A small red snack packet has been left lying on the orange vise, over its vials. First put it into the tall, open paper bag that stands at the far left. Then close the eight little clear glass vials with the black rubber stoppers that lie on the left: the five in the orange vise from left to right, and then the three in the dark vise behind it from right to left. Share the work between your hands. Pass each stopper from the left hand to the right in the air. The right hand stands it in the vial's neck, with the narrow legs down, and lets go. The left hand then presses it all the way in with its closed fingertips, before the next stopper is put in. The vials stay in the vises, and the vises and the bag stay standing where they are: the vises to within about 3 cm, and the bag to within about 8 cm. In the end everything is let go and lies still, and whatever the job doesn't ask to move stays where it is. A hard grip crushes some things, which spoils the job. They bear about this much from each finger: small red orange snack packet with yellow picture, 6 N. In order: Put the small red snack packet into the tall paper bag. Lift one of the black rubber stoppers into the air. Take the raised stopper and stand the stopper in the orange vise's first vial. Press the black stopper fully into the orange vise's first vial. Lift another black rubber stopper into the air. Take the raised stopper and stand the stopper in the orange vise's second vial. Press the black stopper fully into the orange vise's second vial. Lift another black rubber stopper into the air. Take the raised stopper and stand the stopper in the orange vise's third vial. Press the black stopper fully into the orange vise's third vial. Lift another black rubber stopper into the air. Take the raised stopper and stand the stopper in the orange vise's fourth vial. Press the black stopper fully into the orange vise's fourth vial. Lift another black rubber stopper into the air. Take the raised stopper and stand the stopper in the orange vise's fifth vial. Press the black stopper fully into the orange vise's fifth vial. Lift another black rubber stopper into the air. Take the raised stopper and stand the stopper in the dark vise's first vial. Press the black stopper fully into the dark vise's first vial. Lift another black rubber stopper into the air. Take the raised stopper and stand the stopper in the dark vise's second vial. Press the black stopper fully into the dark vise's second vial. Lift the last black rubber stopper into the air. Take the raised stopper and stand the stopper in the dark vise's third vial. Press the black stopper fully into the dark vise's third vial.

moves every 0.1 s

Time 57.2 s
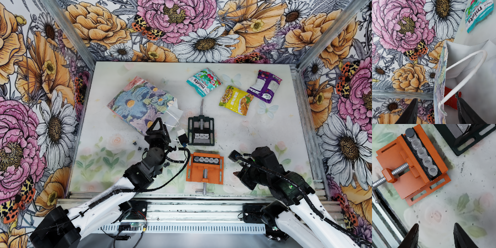C571 R543701274464589527561500579041 L468681317505518598526595481045

L499501507496487500500
L498501504497490500500
L498500502498493500500
L497501500499496500460
L499500500499497501460
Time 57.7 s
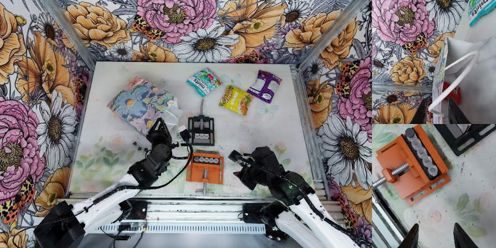C571 R543701274464589527561500579041 L468681318498520598528594482014

L500500500499498501481
hold
hold
hold
hold
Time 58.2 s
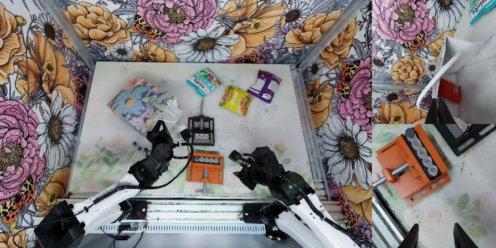C571 R543701274464589527561500579041 L468681318496520598528594482004

hold
hold
hold
L494488505498500498500
L488476509496500495500
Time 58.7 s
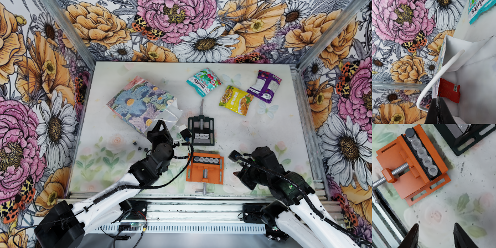C571 R543701274464589527561500579041 L467680319496522597528594480004

L480466511495502492500
L474464509494505491500
L471471504492510492500
L471478502490514493500
L472483502489519493500
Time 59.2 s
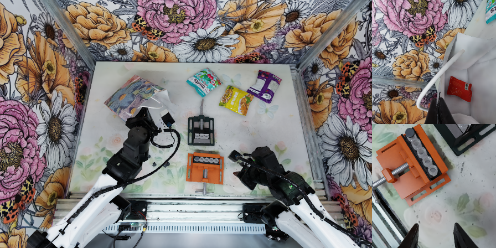C571 R543701274464589527561500579041 L453664324499526596539589476004

L474484503488523493500
L478486505488526494500
L484488506489529494500
L499496502491527496500
L502499505491528495500
